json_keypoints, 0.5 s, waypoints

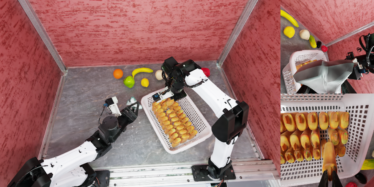R 336 -129 184, 13 4 -99, 92 36 14, 5. L 276 63 223, 82 -57 -9, -21 -44 87, 41. Camera -107 44 890, 56 -1 -83, -5 -100 -2
{"right": {"points": [320.0, -133.3, 303.1, 324.2, -133.1, 182.6, 347.3, -124.1, 186.0]}, "left": {"points": [177.7, 130.7, 233.3, 269.7, 49.5, 249.6, 282.5, 76.1, 196.5]}}

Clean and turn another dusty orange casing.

{"right": {"points": [317.1, -131.7, 298.1, 318.6, -125.1, 177.9, 337.2, -118.1, 180.2]}, "left": {"points": [177.7, 130.7, 233.5, 270.9, 51.9, 245.4, 281.5, 73.7, 201.7]}}
